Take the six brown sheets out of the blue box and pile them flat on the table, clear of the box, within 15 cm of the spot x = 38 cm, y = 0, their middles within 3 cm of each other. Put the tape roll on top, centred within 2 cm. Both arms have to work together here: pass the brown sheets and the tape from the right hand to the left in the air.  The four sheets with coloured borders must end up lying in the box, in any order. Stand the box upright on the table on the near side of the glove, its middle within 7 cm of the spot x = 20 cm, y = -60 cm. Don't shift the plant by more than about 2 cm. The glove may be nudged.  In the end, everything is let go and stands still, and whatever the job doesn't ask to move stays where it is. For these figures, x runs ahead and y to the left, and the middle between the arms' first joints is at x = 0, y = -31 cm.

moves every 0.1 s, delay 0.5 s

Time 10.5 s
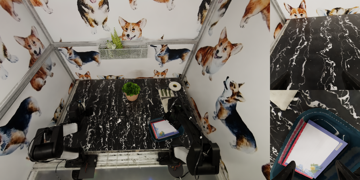C551 R563698333505599512567506426074 L398702372493546588600508504093

R499523500500505499500
R500519499500504499500
R500518496498503498500
R500512496498503498500
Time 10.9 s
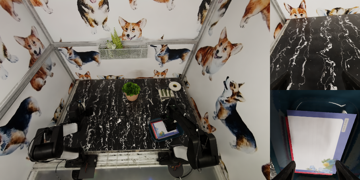C551 R557706330501600504531503405074 L398702372493546588600508504093

R501510496498502498500
R501509495498502498500
R501508495498502498500
R501508495498502498500
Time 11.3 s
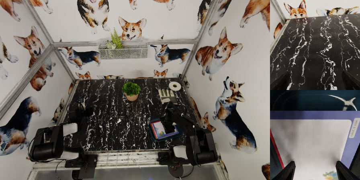C551 R557713330501600504527503404074 L398702372493546588600508504093

R501508495498502498500
R501508495498502498500
R501507495498502498500
R501506495496502498460
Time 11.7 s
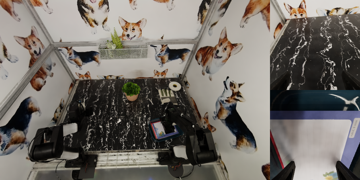C551 R557714330501600504526504404074 L398702372493546588600508504093

R501504494495502498460
R501505494495502498460
R501504494496502498465
R502505492495502498474
R502505491495502497495
R502494488494502497500
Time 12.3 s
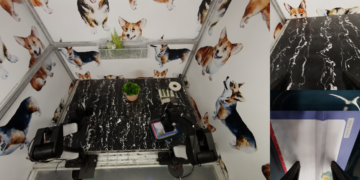C551 R556714330501600504526504404046 L398702372493546588600508504093

R503483486493502497500
R500459487493503497500
R498436489495504497498
R474436493498500498498
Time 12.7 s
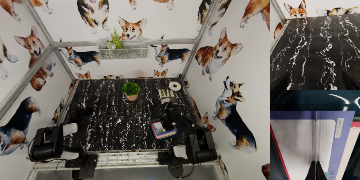C551 R556714331501600504526503404002 L398702372493546588600508504093

R452450489497497498498
R434476483494493497498
R430491485493494496498
R430498489495494495498
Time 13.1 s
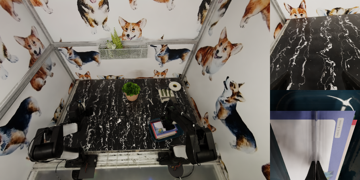C551 R556708331501600502526502403002 L398702372493546588600508504093

R429499493497494496498
R428500496499494497498
R427502498500493497498
R428507500501493498498
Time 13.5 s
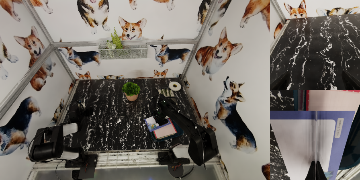C551 R537694333499600506539506408002 L398702372493546588600508504093

R430511501502492498498
R451522501502495498498
R469531501502498498498
R491535500502501497498
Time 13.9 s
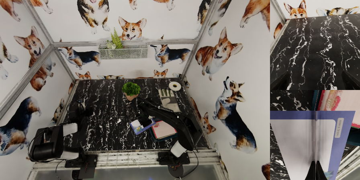C551 R514696331500600501551501414002 L398702372493546588600508504093

R500537500501502497498
R505532497501502495498
R506526497501502495498
R505515498501502496498
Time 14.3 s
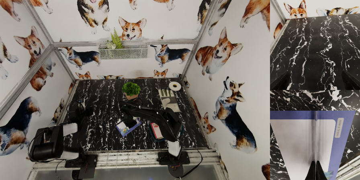C551 R487703331498600502562503422002 L398702372493546588600508504093

R505507498501502496498
R505502498501502495498
R507502497500502495498
R508502496500502494498
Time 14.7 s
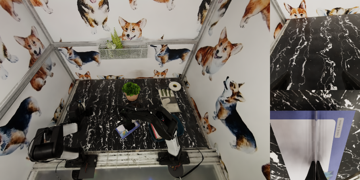C551 R486713331498600501562502422002 L398702372493546588600508504093

R508502496500502494498
R508501496500502494498
R507500497500501495498
R505498499500501497498
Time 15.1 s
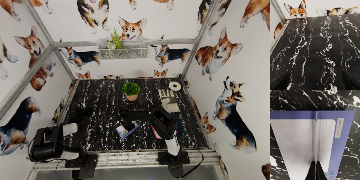C551 R485716331497600502562504422002 L398702372493546588600508504093

R502498500
R500498501
R498498501
R498499501
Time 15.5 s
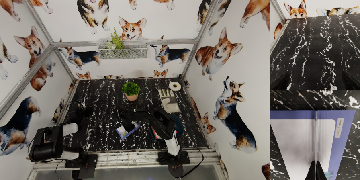C551 R487717331500600502561502421002 L398702372493546588600508504093

R498499501
hold
hold
hold
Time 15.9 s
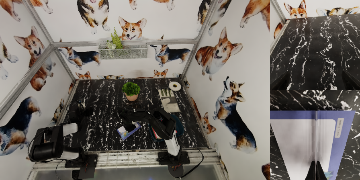C551 R488717330503600502561500421002 L398702372493546588600508504093

hold
R500500499500500500540
R501500499499500500540
R503487498499500499540
R505475497499500498534
R520457498499502499526
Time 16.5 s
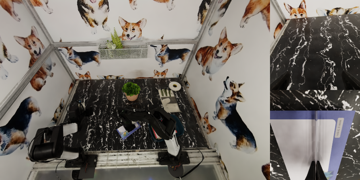C551 R487716331502600502561500421002 L398702372493546588600508504093

R535443498500505500510
R562448498501509501500
R580459500501513502500
R595479497500514500500
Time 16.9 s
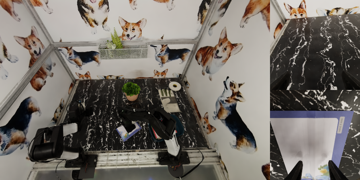C551 R488715330503600502561500421056 L398702372493546588600508504093

R595490494499512499500
R590494494499510500500
R587495495500509500500
R583499496501509501500
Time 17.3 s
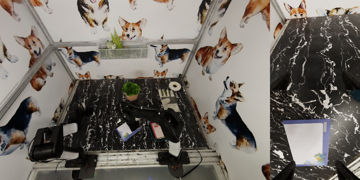C551 R493703331501600503558502418074 L398702372493546588600508504093

R580503496501509501500
R556517497502505501500
R533530498502501502500
R510539500502496502500
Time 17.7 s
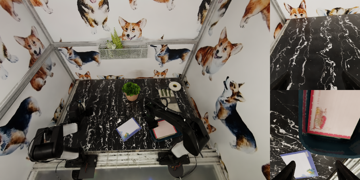C551 R528696332502600504538503408074 L398702372493546588600508504093

R502538505504497503500
R499533508505498503500
R498529508505499503500
R498525507504499503500
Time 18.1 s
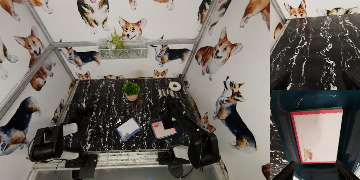C551 R554699331504600503522502402074 L398702372493546588600508504093

R498523504503500502500
R498516503502500502500
R499513502
R499512502
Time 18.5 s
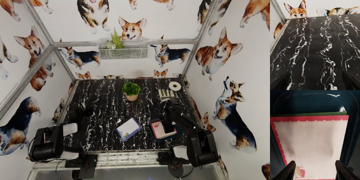C551 R556709329504600502525501403074 L398702372493546588600508504093

R499511502
R499511502
R499511502502500502500
R499510502502500502500
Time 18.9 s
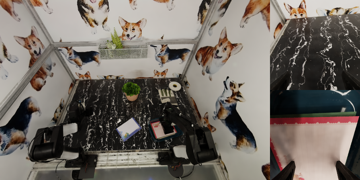C551 R555714329504600502525501403074 L398702372493546588600508504093

R499510502502500502500
R499510501502500502460
R499509502503500502460
R499509500502500502460
R500509498501500502465
R500509496500500502474
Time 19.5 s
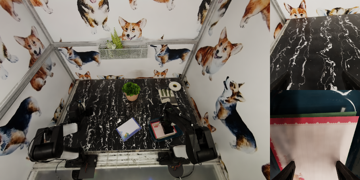C551 R555714329504600502525501403074 L398702372493546588600508504093

R500509494
R501499490497500501500
R502488488495500501500
R500463489495501501500
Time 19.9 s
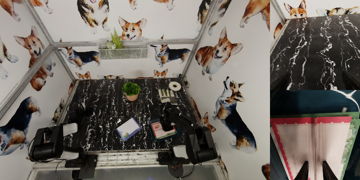C551 R555714330504600504525503403015 L398702372493546588600508504093

R498440492495502501499
R475438498498499501498
R454450495498495501499
R434476488496491501499
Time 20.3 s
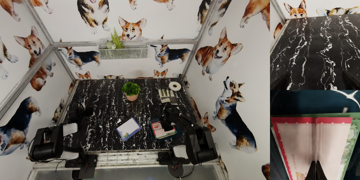C551 R555714330504600504525503403002 L398702372493546588600508504093

R428493489496491500499
R425502493497492500499
R423504497499492501499
R422505500500492502499
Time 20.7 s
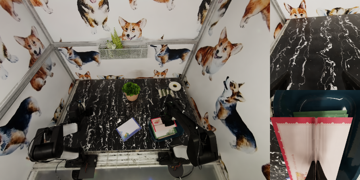C551 R551697333503600505527504404002 L398702372493546588600508504093

R422506501501492502499
R422510503502491503499
R422513504502491504499
R442524504502494504499
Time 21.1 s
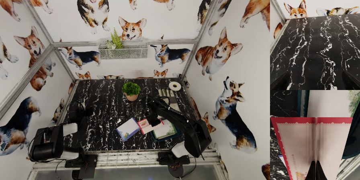C551 R526694331504600501545499411002 L398702372493546588600508504093

R459534505502496504499
R482538503502499503499
R491540502
R498535500501501501498
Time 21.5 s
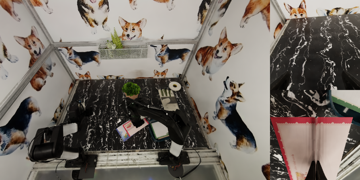C551 R499697330504600501557499418002 L398702372493546588600508504093

R499529500
R498517501
R498509501
R498505501
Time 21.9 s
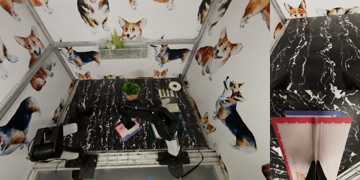C551 R487707331503600502561500421002 L398702372493546588600508504093

R499504500
R501504499
R501504499
R502504499
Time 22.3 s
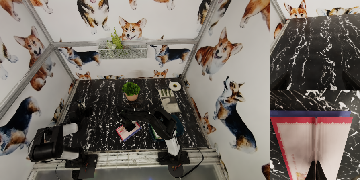C551 R488715330503600502561500421002 L398702372493546588600508504093

R501502500
hold
hold
hold
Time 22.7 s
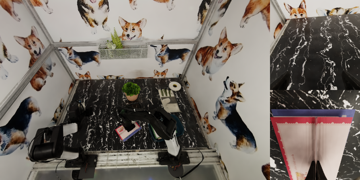C551 R487715331501600503561501421002 L398702372493546588600508504093

hold
R502500499499500499540
R503500498498500498540
R504487497498500498540
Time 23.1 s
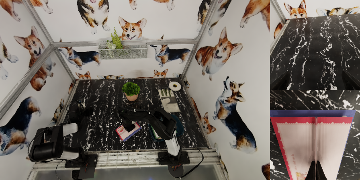C551 R487716331502600503561502421002 L398702372493546588600508504093

R506475497498500497534
R521456499499503499526
R535441501500505501509
R561445501501509502500
R581458501501512502500
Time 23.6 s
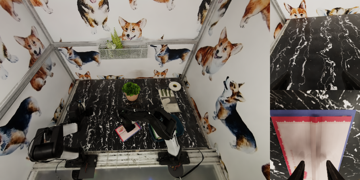C551 R487716331502600503561501421044 L398702372493546588600508504093

R595477497499513499500
R593486496499512499500
R588489497500510500500
R587489498501509501500
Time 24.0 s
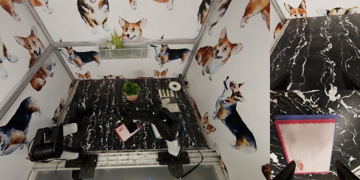C551 R492706330502600503559501419074 L398702372493546588600508504093

R583494500501509501500
R578498500502508502500
R553514500502504502500
R529527500502500502500
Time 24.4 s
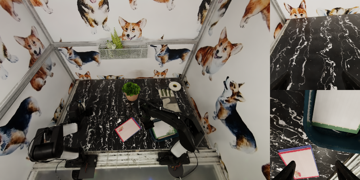C551 R522698331503600504542502409074 L398702372493546588600508504093

R507534503503496502500
R499533508504497503500
R498528511505498503500
R497524511505498503500
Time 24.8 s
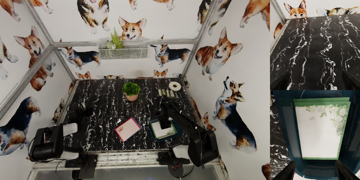C551 R547697332503600505526504403074 L398702372493546588600508504093

R498520509504499503500
R498518507503499503500
R499513505502499502500
R499512504502499502500
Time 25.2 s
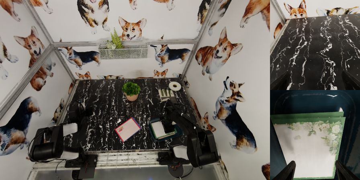C551 R556710329505600501524500403074 L398702372493546588600508504093

R498510505502499502500
R498509505502499502500
R499509505
R499508505502499502500
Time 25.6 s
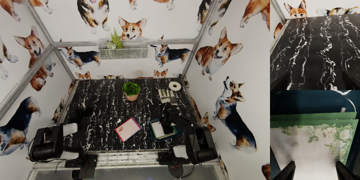C551 R556715329504600503524501403074 L398702372493546588600508504093

R499509505502499502500
R498509505502499502500
R499507504502499503460
R499505504503499503460
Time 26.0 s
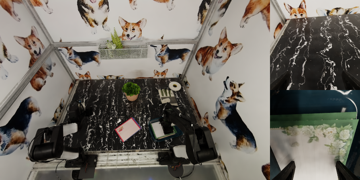C551 R556715329504600503525502403074 L398702372493546588600508504093

R499506503502499502460
R499506502501500502465
R499506501500500502474
R499506498
R500495494497500502500
R501485491495500501500
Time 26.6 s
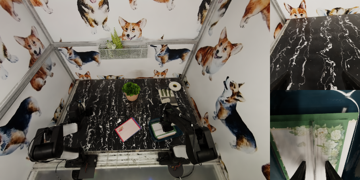C551 R556715330504600504525503403031 L398702372493546588600508504093

R499460493494501501500
R498438495494502501499
R475434501498499501498
R454444497499496501498
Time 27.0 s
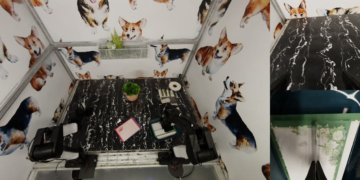C551 R555715330504600505525504403002 L398702372493546588600508504093

R434469490497491501498
R428486491496492501498
R426497494497492501498
R423499497499492501498
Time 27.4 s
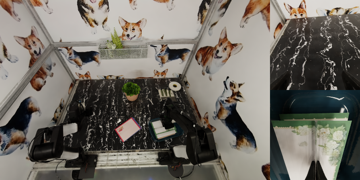C551 R555704332504600503525502403002 L398702372493546588600508504093

R421500500500492502498
R420501502501491503498
R421505504502491504498
R421507504502490504499
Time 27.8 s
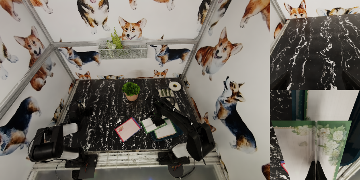C551 R536694332504600503538501408002 L398702372493546588600508504093

R439518505502493504498
R456527505502495504498
R480533504501499503498
R489533504501500503498
